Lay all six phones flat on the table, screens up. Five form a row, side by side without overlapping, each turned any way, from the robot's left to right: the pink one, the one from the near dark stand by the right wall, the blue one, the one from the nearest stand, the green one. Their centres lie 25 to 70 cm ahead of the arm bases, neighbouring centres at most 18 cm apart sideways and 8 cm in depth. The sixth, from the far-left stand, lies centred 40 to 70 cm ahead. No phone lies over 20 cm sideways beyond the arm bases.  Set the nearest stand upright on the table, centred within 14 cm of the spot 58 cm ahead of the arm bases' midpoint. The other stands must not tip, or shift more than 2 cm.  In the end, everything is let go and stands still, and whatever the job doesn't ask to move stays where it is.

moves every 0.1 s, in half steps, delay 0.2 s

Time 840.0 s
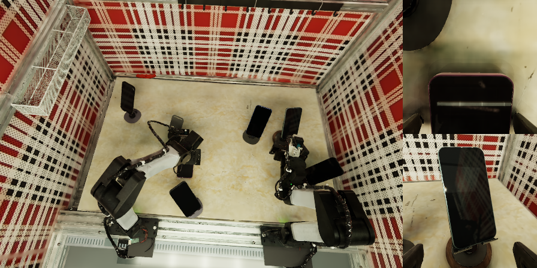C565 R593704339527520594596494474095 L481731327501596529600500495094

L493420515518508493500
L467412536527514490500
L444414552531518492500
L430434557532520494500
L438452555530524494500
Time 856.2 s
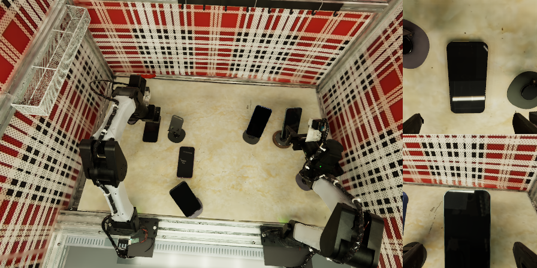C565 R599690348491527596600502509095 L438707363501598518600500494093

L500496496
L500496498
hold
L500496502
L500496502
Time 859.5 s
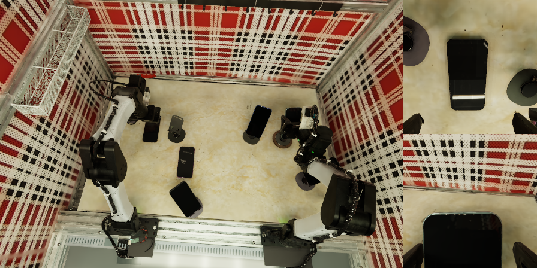C565 R598695363492527596600502507095 L438706363501598517600500494093

hold
hold
hold
R500500500498498500460
R500500500498498500460
R500502500498500500470
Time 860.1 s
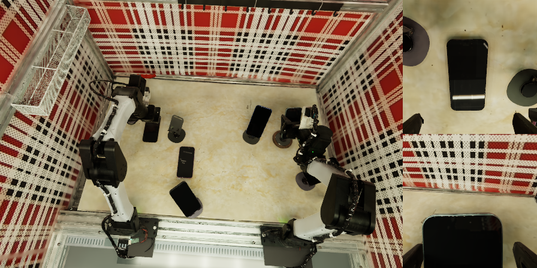C565 R598695364493527596600502507095 L438706363501598517600500494093

R500502498498500500476
R500502498498500500475
R500502498498498500475
R498480502
R498458506
R497432510496500500490
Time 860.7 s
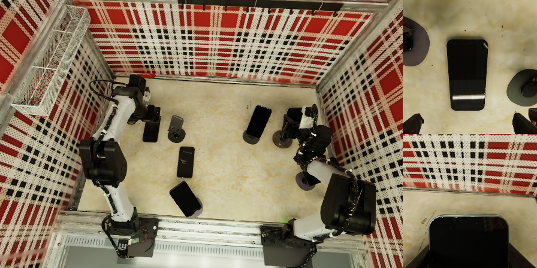C565 R598695364492527596600502507072 L438706363501598518600500494094

R497408510496502498490
R496406504498502498490
R496420494498502496490
R494466466492504497490
R492500444486504497490
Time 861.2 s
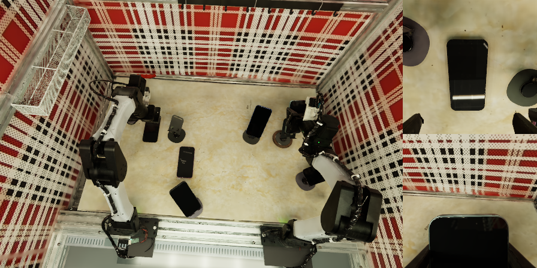C565 R598685367492531595600504507072 L438706363501598518600500494094

R487518427482504497490
R484534415478506498490
R484544413476506496490
R482550415474506496490
R482554415472506496490
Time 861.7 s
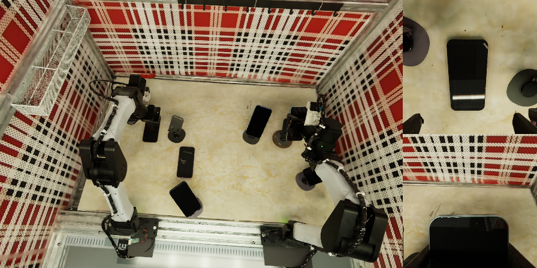C565 R597685358494540591600505504072 L438706363501598518600500494094

R482556415470506496490
R487542437478506496490
R485544437476506496490
R483552435474506498490
R479562423470506498490
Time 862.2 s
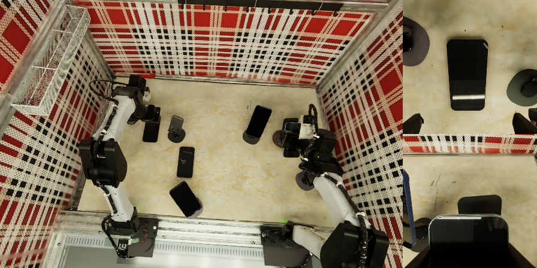C565 R593695343498557582600504500072 L438706363501598518600500494094

R476570421466508498490
R477576423462508499490
R477574431464508499490
R482584441462510499490
R485590453462510499490
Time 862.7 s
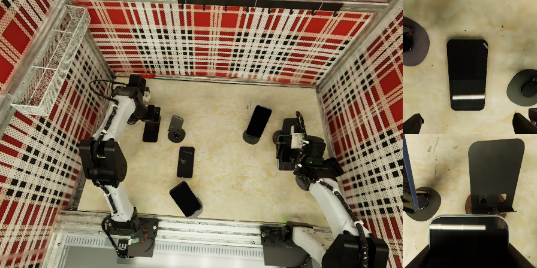C565 R587705332499572570600503498072 L438706363501598518600500494094

R487592461462508499490
R496570468472508498490
R500556476478506498490
R503546484482506497490
R501548486482504497490
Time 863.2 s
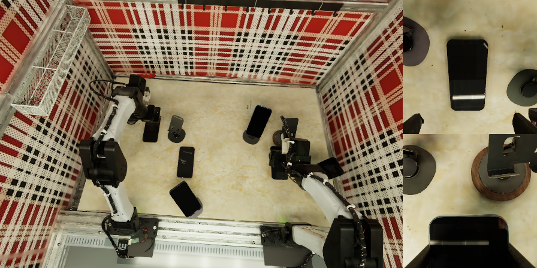C565 R583718326500585553600502496072 L438706363501598518600500494094

R499540490484502497490
R500528494488502497490
R502516498492502499490
R502514498
R502516496
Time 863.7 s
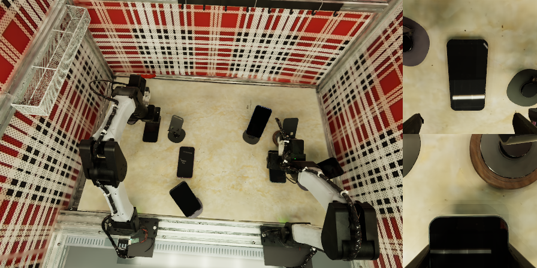C565 R583726324501590544600501494072 L438706363501598518600500494094

R502520496
R502522498
R502518494
R501514492
R503512488
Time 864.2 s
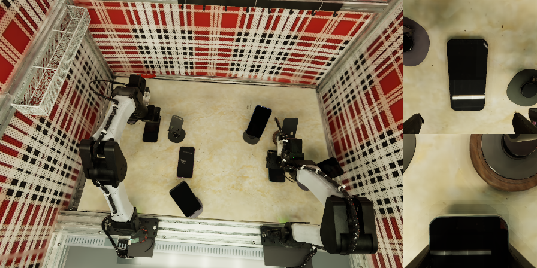C565 R583728325502590543600501494072 L438706363501598518600500494094

R503514486
R503514486
R503514486
R503514486494502498490
R501510488
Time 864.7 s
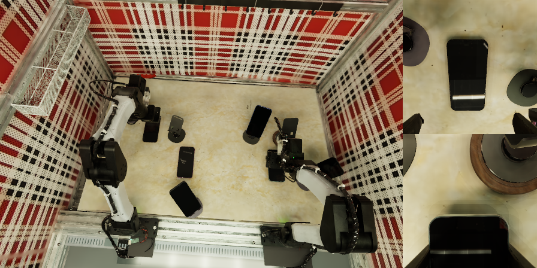C565 R583729326502590544600501494072 L438706363501598517600500494094

R501506492
R500504494
R500504494
R498502496
R498502496
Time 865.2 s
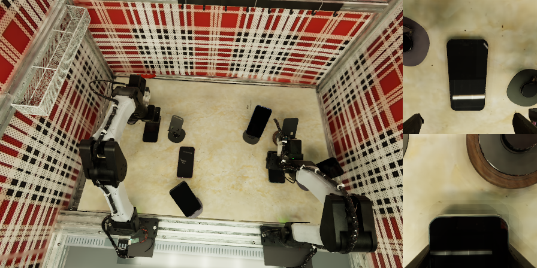C565 R584730324503590543600501493072 L438706363501598517600500494094

R500502496
hold
hold
hold
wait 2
R500500502500500500523
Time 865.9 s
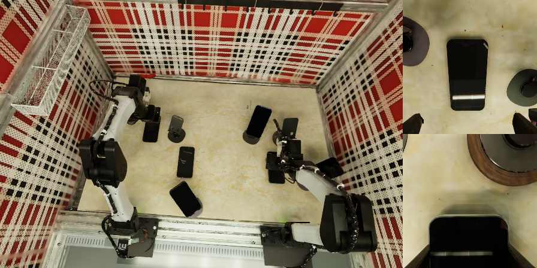C565 R584730324503591542600500493072 L438706363501598517600500494094

R500498502500500500523
R500498502500500500519
hold
hold
hold
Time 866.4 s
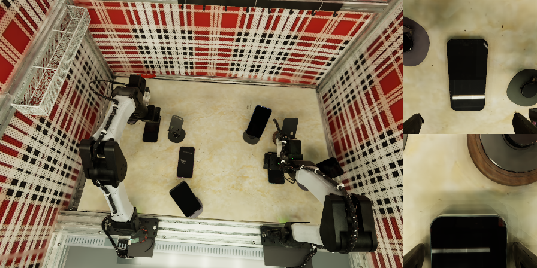C565 R584730324503591542600500493093 L438706363501598517600500494094

R500476500502500500500
R500452502506502500500
R493412513516510497500
R484376527528516494500
R462370551538522493500
R446380564540528493500
R437400575540532493500
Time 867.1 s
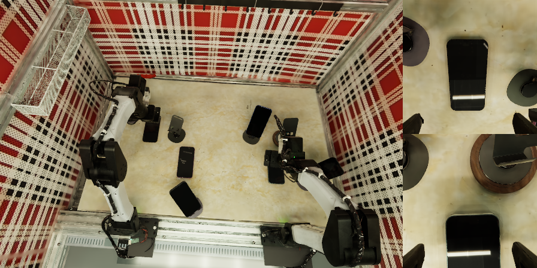C565 R582721325505589546600499491093 L438706363501598517600500494094

R434406581542536493500
R440408584544540493500
R444404588548540493500
R460410579546536495500
R473420566544532495500
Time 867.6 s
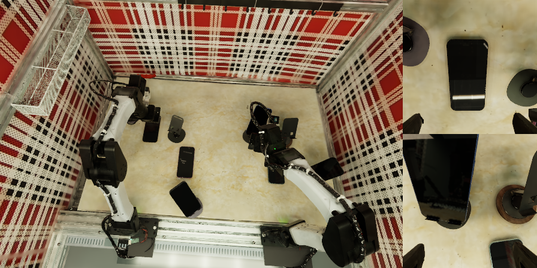C565 R566703339514576564598497481093 L438706363501598517600500494094

R493444543532524498500
R504460526522518498500
R507470516516512501500
R505472514514508501500
R501474512512506501500
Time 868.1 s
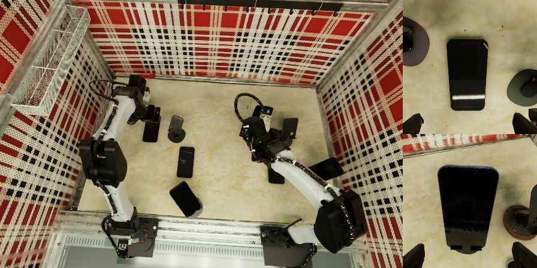C565 R559694349526563573595498468093 L438706363501598517600500494094

R501474512512506503500
R499478510510504503500
R499484508508502501500
R498490504
R498494502
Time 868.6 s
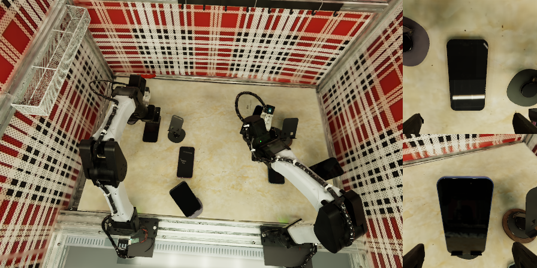C565 R560691350529560575594500465093 L438706363501598517600500494094

hold
hold
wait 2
R505512516
R510524531
R508524531
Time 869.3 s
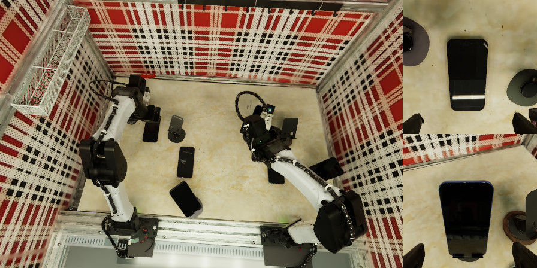C565 R559690351529559576593500464093 L438706363501598517600500494094

R511532535
R512530533498498502500
R511528537
R510528533
R506524528
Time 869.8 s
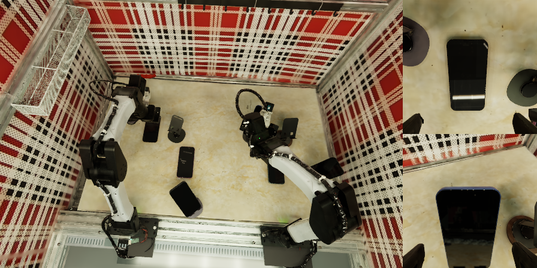C565 R561694356530558576593500463093 L438706363501598517600500494094

R506520522
R506518522
R506520522
R506522522
R507524518
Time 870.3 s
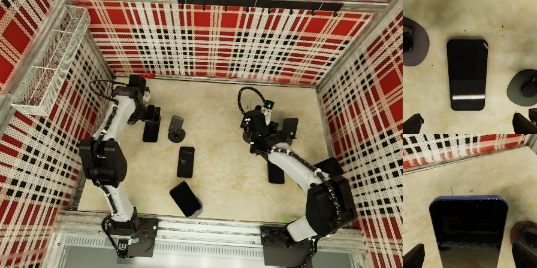C565 R562696360530557576593501463093 L438706363501598517600500494094

R505518514
R505514510
R503512508
R502514506
R504514504
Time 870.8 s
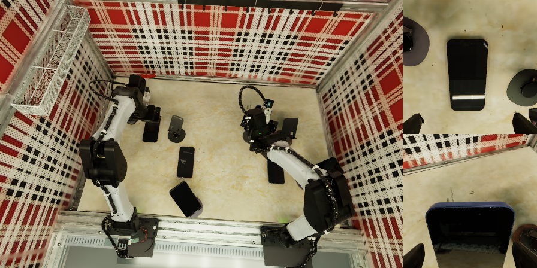C565 R562697362529557577593501464093 L438706363501598517600500494094

R504514504
R502508502
R500506500
hold
hold
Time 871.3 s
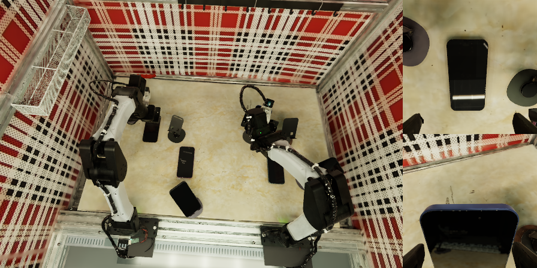C565 R563699363528559576594501465093 L438706363501598517600500494094

hold
hold
R500502498500500500460
R500502498500500500460
R500502498500500500471
R500502498500500500476
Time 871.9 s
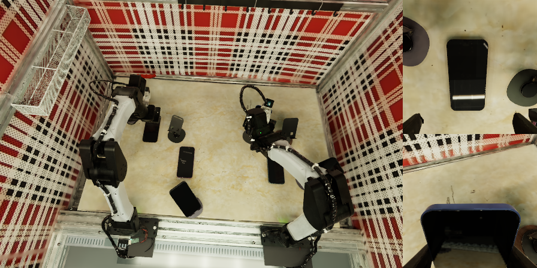C565 R563699363528559576594501465073 L438706363501598517600500494094

R500502498500500500475
R500502498500500500475
R502480502
R502456506
R505432510494498500490
R505408514490496503490
R505412510490496503490
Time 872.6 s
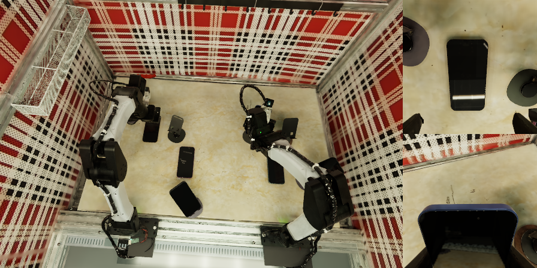C565 R563699363528559576594501465072 L438706363501598517600500494094

R502434496488496503490
R490482467478492502490
R476508446472490502490
R465522432470490504490
R457522429471490508490
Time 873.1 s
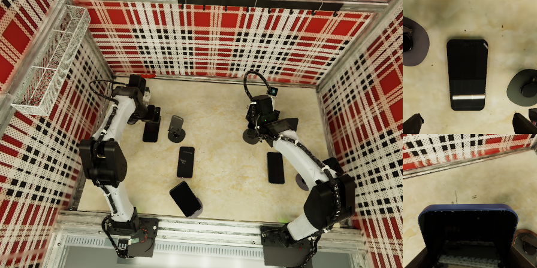C565 R563688364525566571595500468072 L438706363501598517600500494094

R451522427473488510490
R453526425471490510490
R454532423469490510490
R456536421467492508490
R454544419465492509490
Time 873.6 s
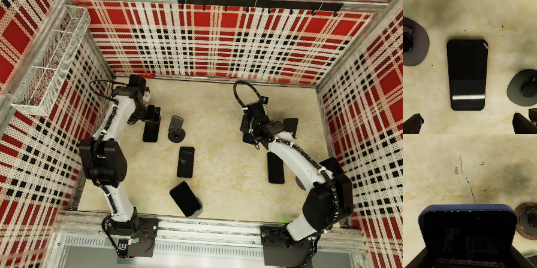C565 R556696355519578560597497475072 L438706363501598517600500494094

R452550419462492507490
R454556421462492507490
R454564421458492505490
R456568421456492505490
R458564421458492505490
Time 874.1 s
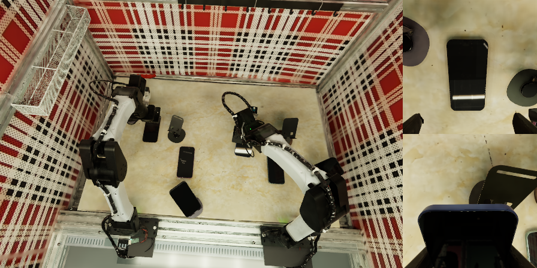C565 R545704342510589544598498483072 L438706363501598517600500494094

R460564423458492505490
R463562424458492505490
R467562426458494505490
R479546437466496502490
R486540447470496502490
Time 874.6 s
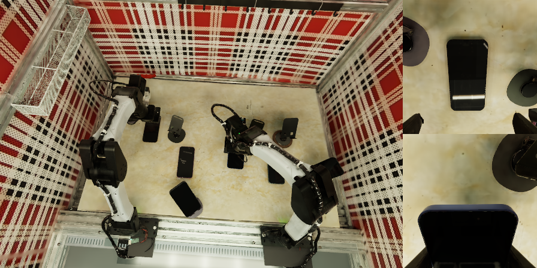C565 R537717332503597524599499489072 L438706363501598517600500494094

R493534454474496502490
R495538456474496500490
R497538458474496498490
R499532462476496498490
R502522466480496497490
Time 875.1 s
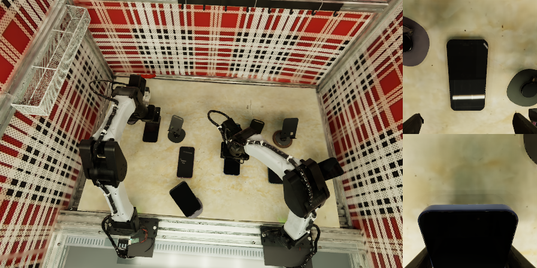C565 R534723328500599513600501491072 L438706363501598517600500494094

R502516470484496499490
R504514474486496499490
R504518474486496497490
R506522473486496497490
R508520471486498495490
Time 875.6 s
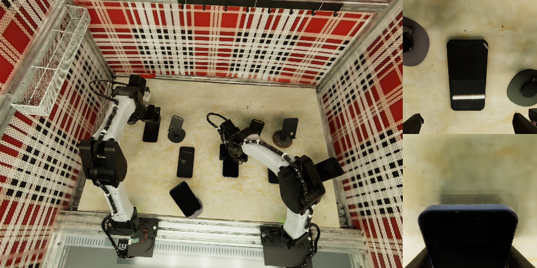C565 R532728326499600508600502492072 L438706363501598517600500494094

R508512473488498497490
R508508471488498495490
R508508471488498495490
R508508471488498495490
R510508473488498495490
R510508475490498495490
R510506477492498497490
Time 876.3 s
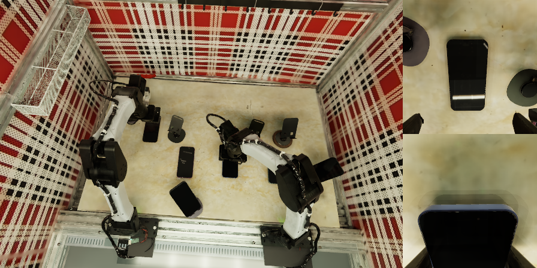C565 R532730326498600506600502492072 L438706363501598517600500494094

R507504483494498496490
R505502488
R505502488
R505502488
R505502490
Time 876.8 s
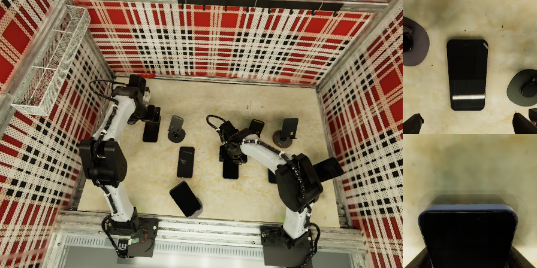C565 R532730325499600504600501493072 L438706363501598517600500494094

R505502490
R505502492
R502502496
hold
hold
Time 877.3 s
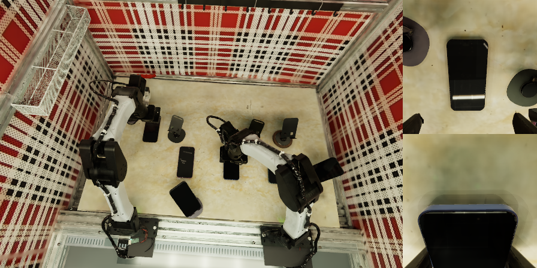C565 R533731324500600503600500493072 L438706363501598517600500494094

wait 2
R502500498500502500523
R502502498498502500523
R500502498500500500519
R494502506
R494502506
R494502506
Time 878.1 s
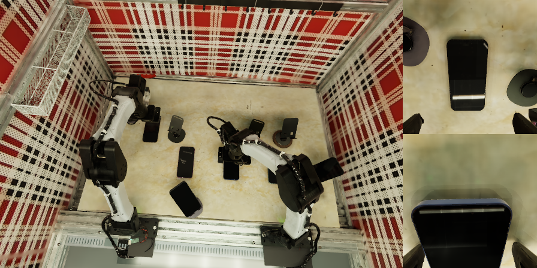C565 R534730323501600501600499493092 L438706363501598517600500494094

R494478506506498504500
R494454506508494505500
R486426499523486508500
R476398496537476513500
R457384485551470518500
R445384486560470522500
R443402482560472522500
R445414482560476520500
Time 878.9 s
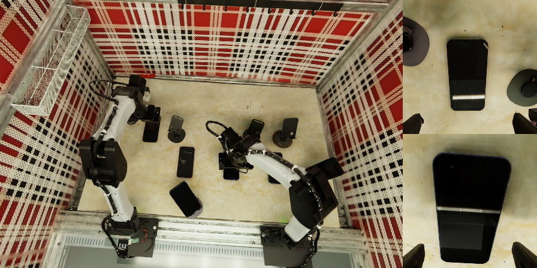C565 R532721314497600509600503504092 L438706363501598517600500494094

R454428499551482518500
R450426498552484520500
R446422496554486524500
R447426494550488523500
R441420488552488526500
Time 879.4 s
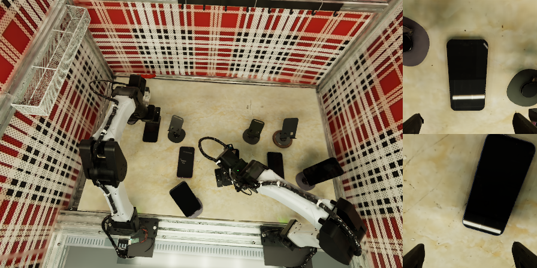C565 R526713302488595528597505524092 L438706363501598517600500494094

R435418491552492528500
R439424488550492529500
R433420485548494531500
R429418485550496533500
R427418483548496533500
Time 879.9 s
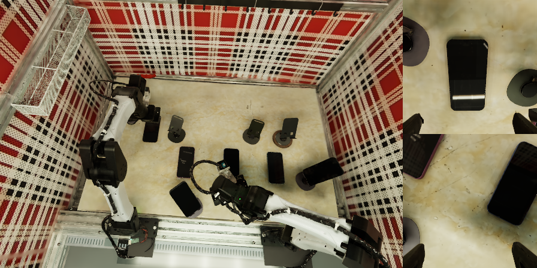C565 R520708291478588542592504540092 L438706363501598517600500494094

R422418481547496535500
R420416482547498537500
R418416478545498539500
R416420476543498539500
R420428482539500537500
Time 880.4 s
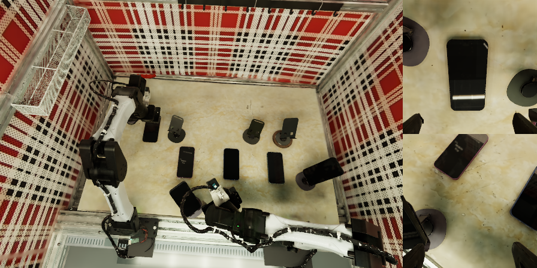C565 R509704279465575556584499554092 L438706363501598517600500494094

R427432487535502536500
R435432493528504534500
R444432498524506532500
R448434500522506530500
R450434502518506531500
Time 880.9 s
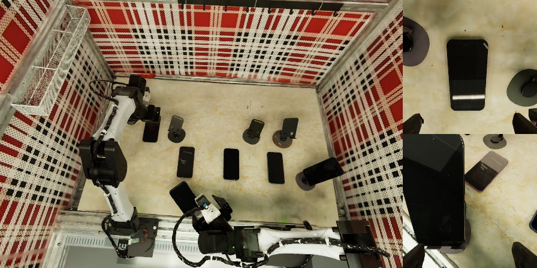C565 R499701271455562564580495560092 L438706363501598517600500494094

R452432501516504531500
R452432501514504531500
R454432501514504529500
R454434501514504529500
R454434501514504529500
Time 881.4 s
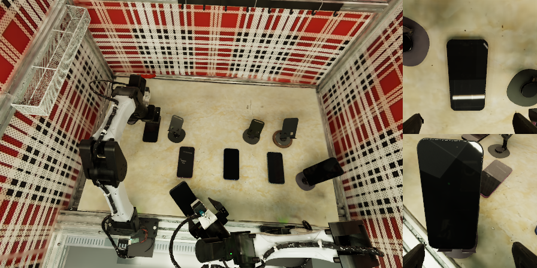C565 R496700269452557567578493562092 L438706363501598517600500494094

R458432503512506529500
R462434507508506529500
R467434508508508528500
R467434510506508528500
R467436510506508528500
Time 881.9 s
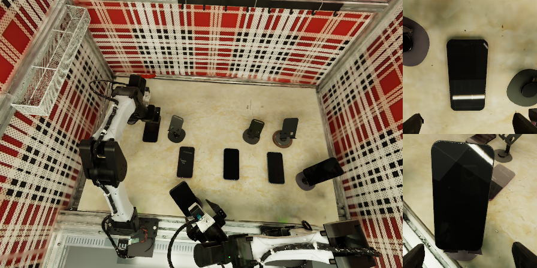C565 R494700267451555568577491563092 L438706363501598517600500494094

R467436508506508528500
R471442508504506526500
R480460505503504518500
R490478503501502510500
R496488502
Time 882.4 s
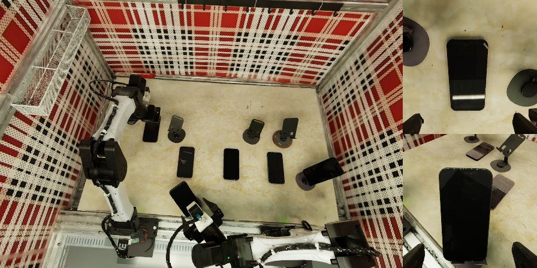C565 R491695268449549570579496561092 L438706363501598517600500494094

R498492500
R500496500
hold
hold
hold
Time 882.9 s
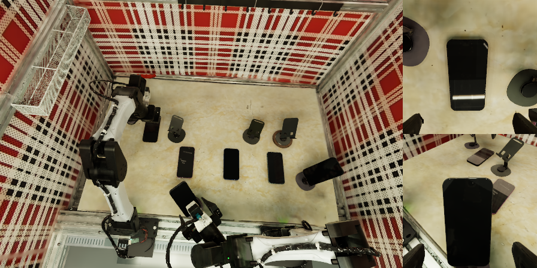C565 R489693268447546571580498560092 L438706363501598517600500494094

R489508515
R476516532500500500500
R476516528
R472528528
R469530520500496498500
R468530522
R469528520
